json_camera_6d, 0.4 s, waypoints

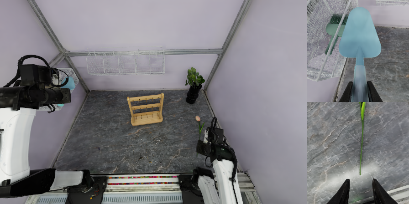R 289 271 662, 12 31 94, 95 25 -20, 40. L -435 -29 548, -32 -5 95, 95 -8 31, 19. Camera 791, 0 -64 -77
{"right": {"position": [0.289, 0.271, 0.662], "rotation": [0.302, -0.916, 0.263, 0.946, 0.253, -0.204], "gripper": 0.040}, "left": {"position": [-0.435, -0.029, 0.548], "rotation": [-0.058, -0.996, -0.074, 0.946, -0.078, 0.314], "gripper": 0.019}}

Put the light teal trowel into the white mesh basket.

{"right": {"position": [0.289, 0.270, 0.662], "rotation": [0.302, -0.912, 0.277, 0.946, 0.253, -0.201], "gripper": 0.040}, "left": {"position": [-0.539, -0.104, 0.548], "rotation": [0.164, -0.976, -0.143, 0.929, 0.104, 0.355], "gripper": 0.000}}
